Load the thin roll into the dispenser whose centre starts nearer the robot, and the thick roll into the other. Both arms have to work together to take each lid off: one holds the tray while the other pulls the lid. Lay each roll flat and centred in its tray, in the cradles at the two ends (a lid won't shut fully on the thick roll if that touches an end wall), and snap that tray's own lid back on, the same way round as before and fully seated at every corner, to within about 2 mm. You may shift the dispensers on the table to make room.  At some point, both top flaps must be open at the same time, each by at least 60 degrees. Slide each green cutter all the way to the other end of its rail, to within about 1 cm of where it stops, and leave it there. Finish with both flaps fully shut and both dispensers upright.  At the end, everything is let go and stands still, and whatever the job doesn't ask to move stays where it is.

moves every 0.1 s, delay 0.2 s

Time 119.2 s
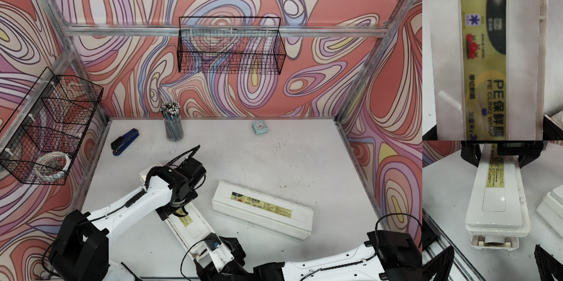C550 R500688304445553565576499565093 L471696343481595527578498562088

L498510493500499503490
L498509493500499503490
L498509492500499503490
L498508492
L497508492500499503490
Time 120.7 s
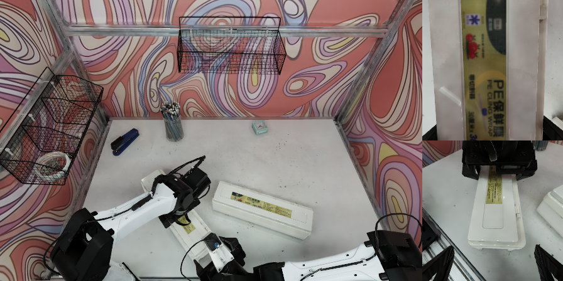C550 R500688304445553565575499566093 L472702340479594527578499563088

hold
hold
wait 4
L500501498
L500501497
L500501498
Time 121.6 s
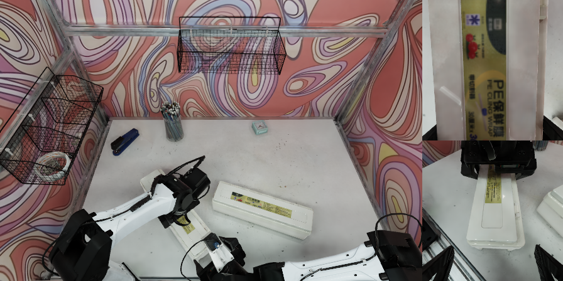C550 R500688304445553565575499566093 L471701340479594527578499563088

L501500499
hold
hold
hold
hold
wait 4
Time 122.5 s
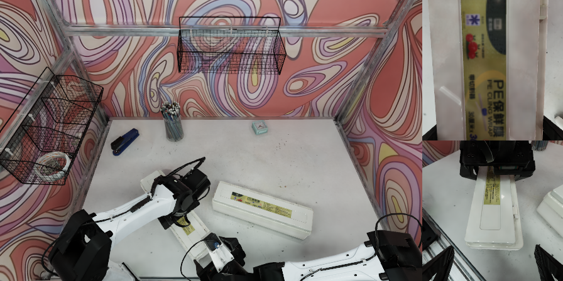C550 R500688304445553565575499566093 L471702339479594527578499563088

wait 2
L500502500499500501490
L500503500
L500505500498500502490
L499508500497500503490
L499508500497500503490
L499507500497500503490
L500505500498500502490
L500505500
L500505499
L500505499
L500504499
L500504499
L500504499
L500504499
L500504499
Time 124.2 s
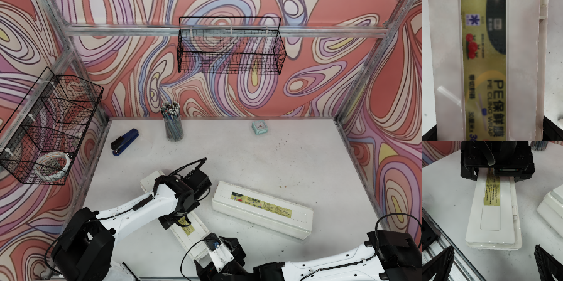C550 R500688304445553565575499566093 L471702339477594526578501563088

L500504499
L500504499
L500504500
L499503501
L499503501
L499503501
L499503501
L499503501
L499503501
L500503501
L500503501
L500503500
L499503501
L499503501
L499503501
L500503500
L500503500
L500503500
L500503500
L500503500
L500503500
L501503499
L502503498
L501503498
L500503499
L500503499
L500503499
L500503499
L500503499
L500503499
L501503499
L501503499
L500503499
L500503499
L500503499
L501503499
L501503499
L500503499
L500503499
L500503499
L501501500500500499490
L502499502501501498490
L502497502502501497490
L502496501502500497490
L502496501502500497490
L502496501502500497490
L502497501502500497490
L502497501502501497490
L502497501502501497490
L501497501
L501497501
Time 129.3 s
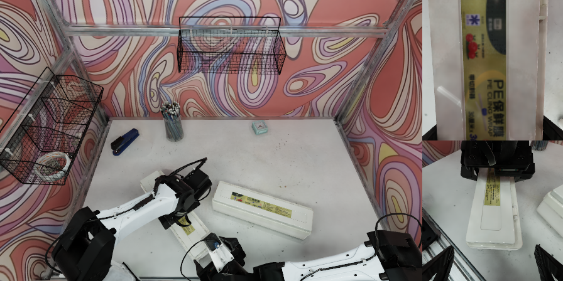C550 R500688304445553565575499566093 L471702339477594526578502563088

L501497500
L500498500
hold
hold
hold
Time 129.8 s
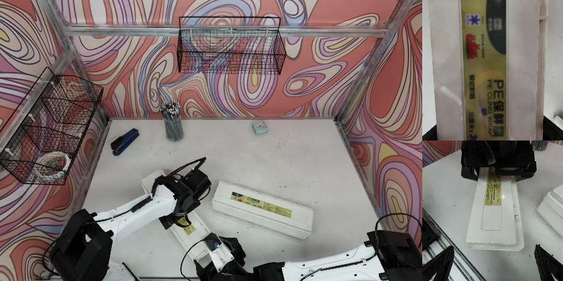C550 R500688304445553565575499566093 L472702339479594528578499563088

hold
hold
L498499500
L497499500500499501490
L498499500
L498500500
L498500500
L498500500
L498500500
L498500500
L498500500
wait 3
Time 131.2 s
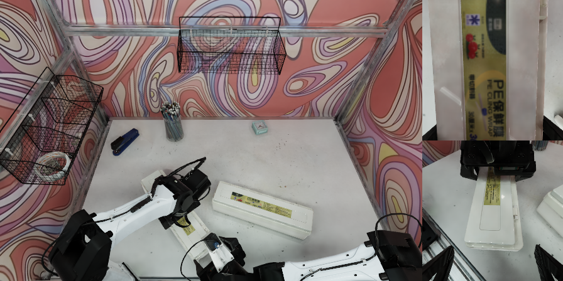C550 R500688304445553565575499566093 L472702339479594528578499562088

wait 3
L500499502500498500490
L499499503
L500500503
L501499503
L502499502
L502499502
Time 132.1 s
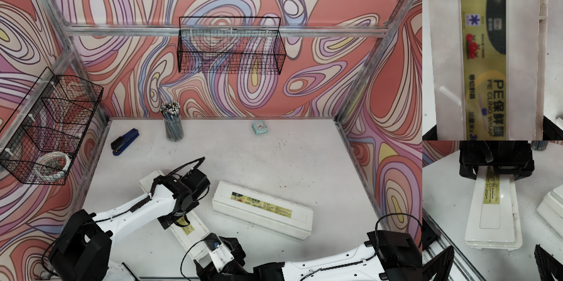C550 R500688304445553565575499566093 L471702339478594527577500563088

L502499502
L502499502
L502499502
hold
hold
hold
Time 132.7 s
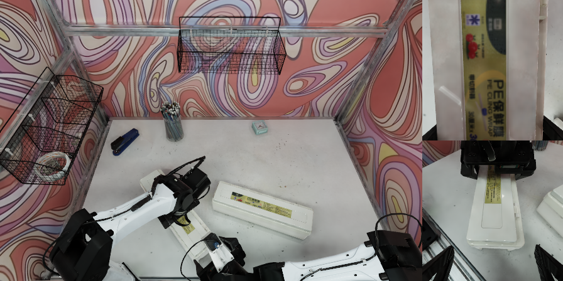C550 R500688304445553565575499566093 L471701340478594527577499563088

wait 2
L501501499
L501501498500501499490
L501502498
L501502498
L501503498499501500490
L501505498
L500507498497501501490
L500509497497501501490
L500508498497501501490
L501505498
L500504498
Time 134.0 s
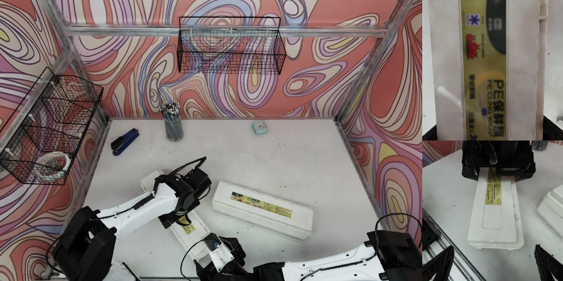C550 R500688304445553565575499566094 L471703340477594526577501563088

L500504498
L500504498
L500504497
L500504498
L500504498
L500504498
L500504498
L500504498
L500502498
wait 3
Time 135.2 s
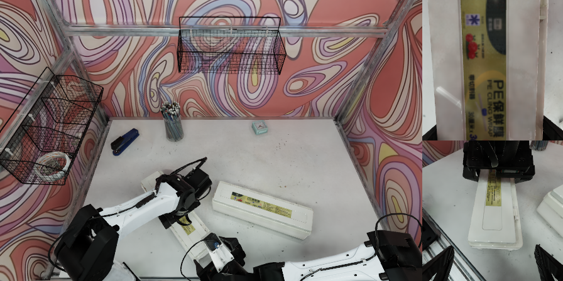C550 R500688304445553565575499566094 L471704339477594525578503563088

L501502501502500499490
L502504503503499498490
L502503503503499498490
L501503500502499499490
L500504498500499499490
L499506496
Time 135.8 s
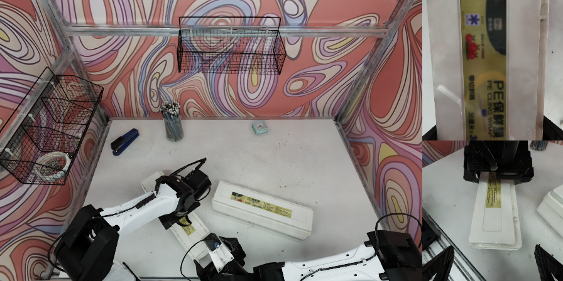C550 R500688304445553565575499566094 L471705339478594525578502563088

L499507494498500500490
L499507494
L499507494
L499507494
L499507494
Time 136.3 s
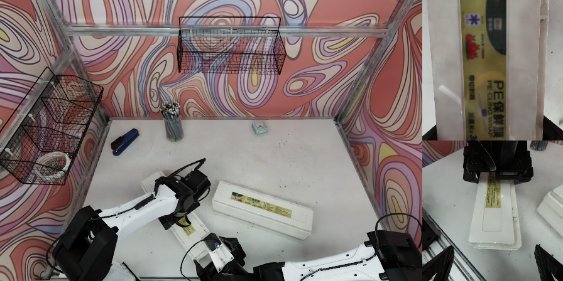C550 R500688304445553565575499566094 L471705339478594526578501563088

L499507494
L499507494
L499507494
L499507494
L499507494
L499507494
L499507494
L499507494
L499507494
R513504507497496496500 L500504496499499500490
R525508515494491491500 L500501499501500500490
R526508514494491491500
R530507515494489489500 L500501499501500500514
R529508514493485487500 L500501499501500500506
R530511512493485487500 L500501499501500500505
R533510516493485486500 L501498501
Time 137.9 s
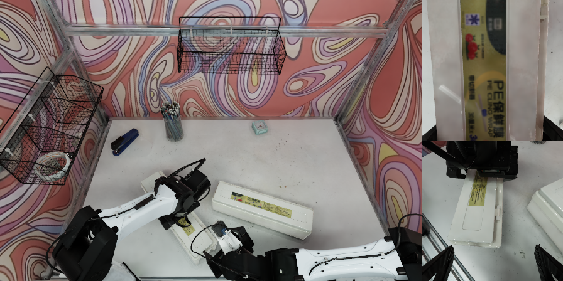C550 R507688311445560558572498569094 L471705339478594526578501563090

R533510513492482485500 L501497501
R530511510492482486500 L501497501
R532509512492482486500 L501497501
R530505510491480486500 L500497502
R525501509492481489500 L499497502
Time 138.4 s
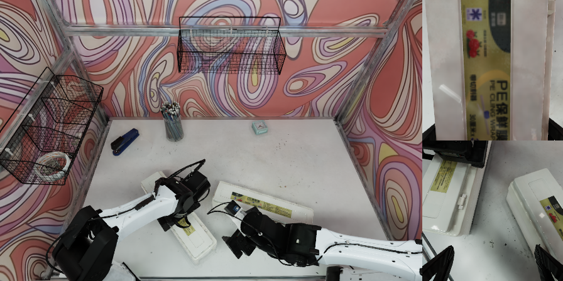C550 R521690322450573547565495576094 L471706339478594525578501563093

R524497512492481490500 L499495501
R525499512491480490500 L499492501
R524501512491480489500 L498491500
R526502514490480489500 L497488500
R526503513490479489500 L497486500
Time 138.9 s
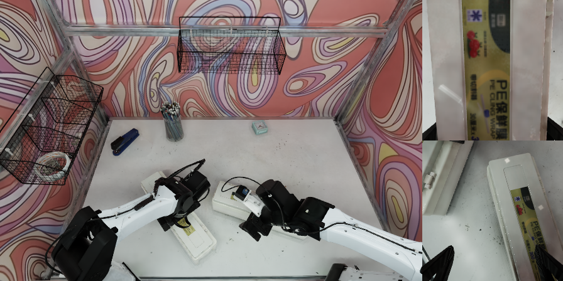C550 R533689333456583534554494584094 L471705339479594526578500563093

R525502512490480490500 L497485499
R521506509491482491500 L495479497
R516509504491484493500 L493474495
R509514498493487495500 L493467495
R504514494494491498500 L493466495
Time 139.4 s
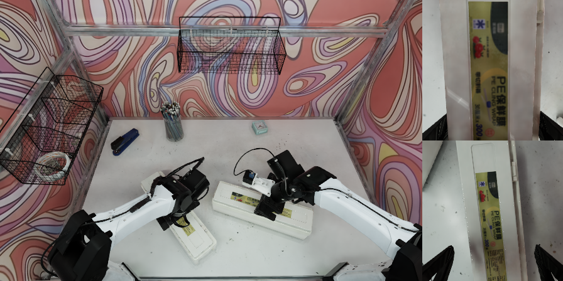C550 R543689343464591522542495591094 L471702339479594527578499563093

R500512492496493500500 L494469496
R498510492496495501500 L495478496
R498510492496496501500 L497491499499500503500
R498509492496497501500 L499499502500500504500
R498508492496498502500 L501503505501499503500
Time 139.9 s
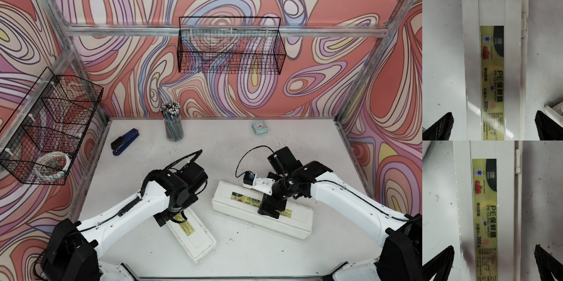C550 R545692345467593516533496594094 L470692338480594527578499563093

R499507492496498502500 L501503505501499503500
R499507492496498502500 L502506504
R499505494496498501500 L502507503
R499503497 L502509502
R499502498 L501512500
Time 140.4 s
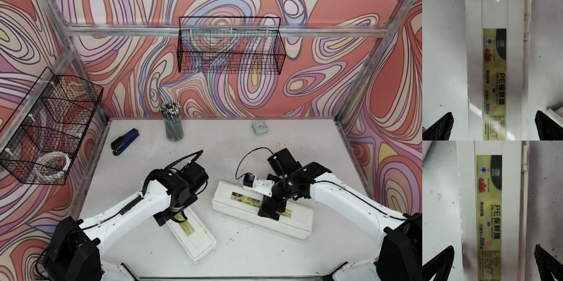C550 R545694343466593513532498595094 L470692338478594527577500564093

L502511500
L502508501
L502505501
L501505501
L501505500
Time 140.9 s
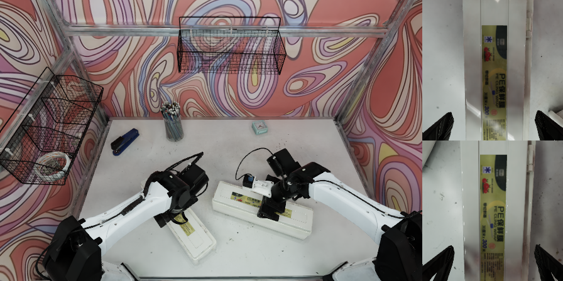C550 R544694343465593511531500595094 L470694338478593528577499564093

L501504500
L501503500
L500502500
hold
hold
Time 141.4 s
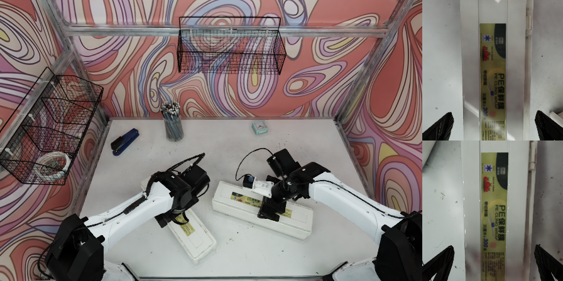C550 R545695342465593511531501595094 L470695338477593528577500564093

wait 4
R500502501 L500504500
R499506501501501500500 L500509499500501500500
R499508502 L501510500
R500511502 L503510502
R502511503 L506505505
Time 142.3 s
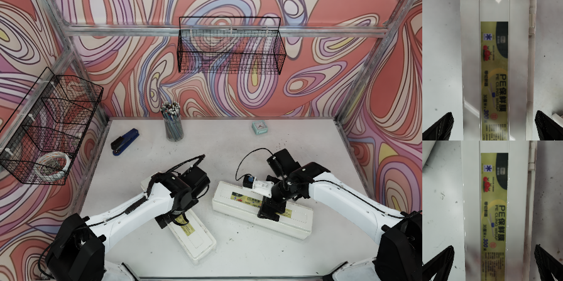C550 R545695343465593511531501595094 L470696338476593528577501564093

R504510504 L506503506
R505507508 L508500507
R506505511 L510497509
R504502513503500500500 L514496512502501497500
R502499516505500500500 L516495514503500495500
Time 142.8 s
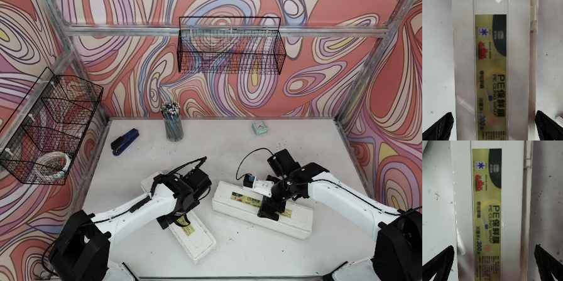C550 R545696344465593512532500595094 L470699338476593528577502563093

R500495516506500500500 L515491513505500494500
R500494517507501500500 L516490513505500493500
R501491516507501500500 L514487511505500493500
R502488514507501500500 L513484509505500493500
R503484514507501500500 L513478509505501493500
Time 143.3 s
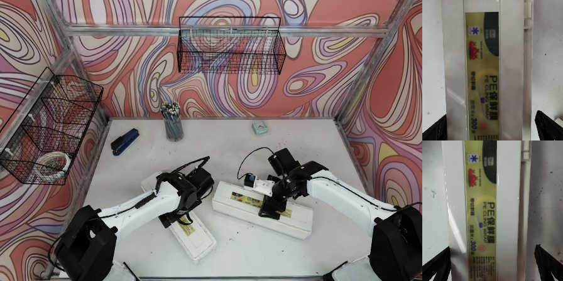C550 R546698345466594510532502595094 L472700340475593527578503563093

R504480513507501500500 L513473509505501492500
R505476514506502500500 L515467510507501490500
R506474515506502499500 L514465508507501489500
R508472517506501499500 L516463509508501488500
R509473518506501499500 L518462510508501487500
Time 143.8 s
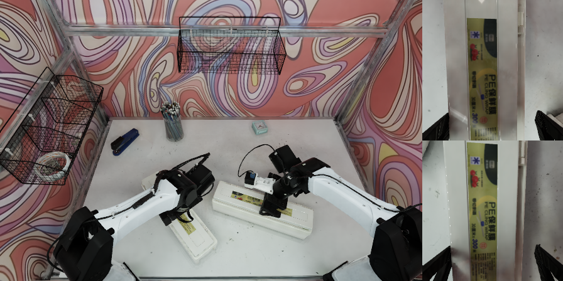C550 R547694345466594509532503595094 L473696341476593528578501563093

R510476520505501499500 L521464512507501487500
R510480521503500498500 L523465514507501486500
R510486522501500497500 L525468515507501486500
R510490522500499497500 L526471516508501486500
R510494522 L527476517506501488500
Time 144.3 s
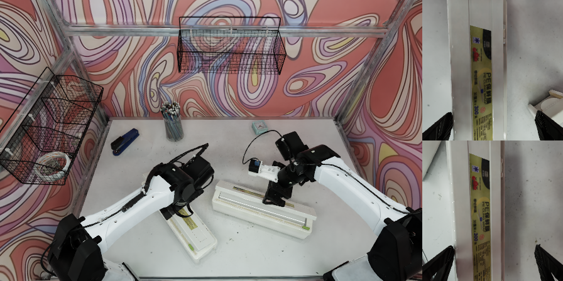C550 R549684351465593512533501594094 L475686343482593533577492563093

R510496522 L527481517505501490500
R508500518501499497500 L524486514503500491500
R506499516 L522489514503500493500
R505498516501499498500 L522489515503500493500
R505497517 L524487517504500492500
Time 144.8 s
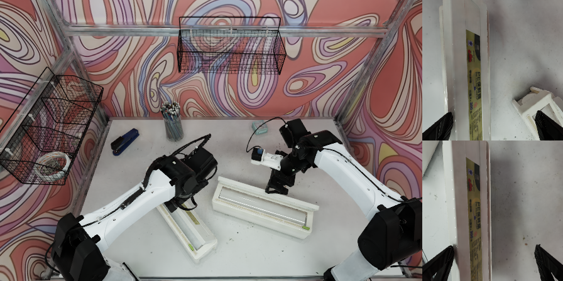C550 R551679357464593510533502595094 L479680346487592537577486562093

R504496517502499500500 L524487518505500492500
R503498510 L519490514504500493500
R501500504 L515493510503500494500
L512495508502500494500
L511496506502500495500
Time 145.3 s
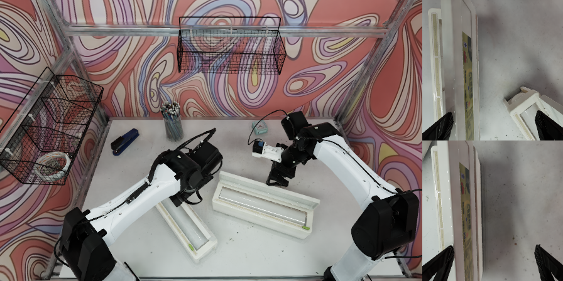C550 R552678363465593512532500595094 L483677350488591539577484562093

L511496506502500495500
L510496506502500495500
L509497505501500495500
L506499503500501497500
L503500500
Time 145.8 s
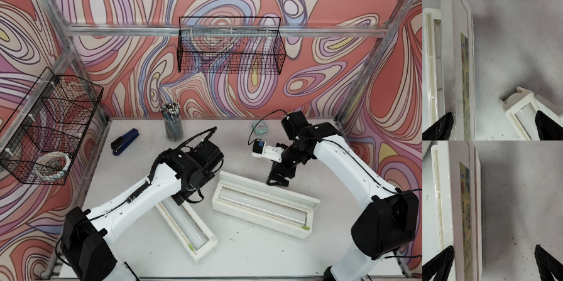C550 R552678363465593512532500595094 L485676351490591541576481562093

L501501499
L499502497
L499502497
L498502497
L498501497
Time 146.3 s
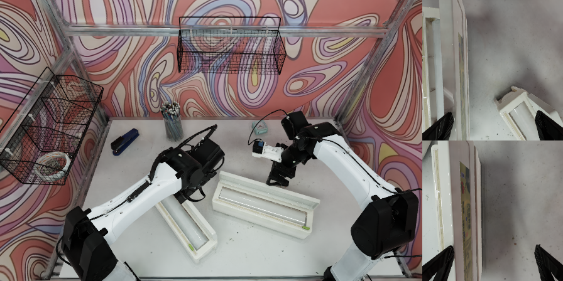C550 R552678363465593512531500595094 L487676352492590542576478561093

L498501498
L499501498
L499501498
L499501498
L499501498
R501498499 L499499498
R501496498 L499497498
R501494498 L499495499
R500492499 L499492500
R501485497 L497483499
R502479495 L494475498503499500500
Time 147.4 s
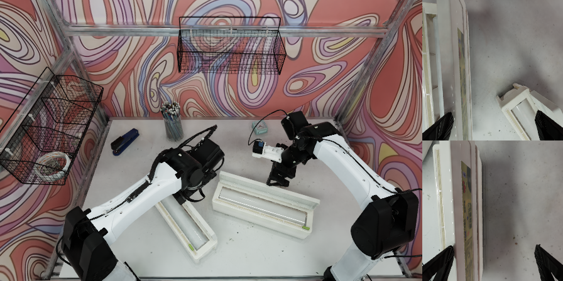C550 R552678363465593511531501595094 L487676351493592539576479561093

R509479484501501499493 L491476485502499499490
R515482474501501498493 L487483470501499498490
R521485465502501497500 L485487458500500496494
R526484458503501496492 L483491452500500495489
R528486457504501495492 L483494454499500495489
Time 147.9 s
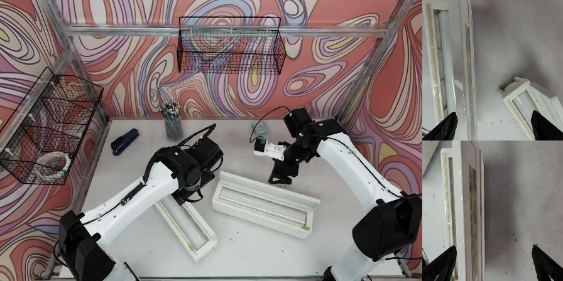C550 R553672360465593511531500595088 L486672345496593536577480561084

R529490457504501495495 L483498456498499496494
R523495468503501495500 L487499469499498497500
R523498468503501495490 L489503469498498497486
R524499467503501494490 L491507467498499496486
R528501459503501494494 L491510460497500495492
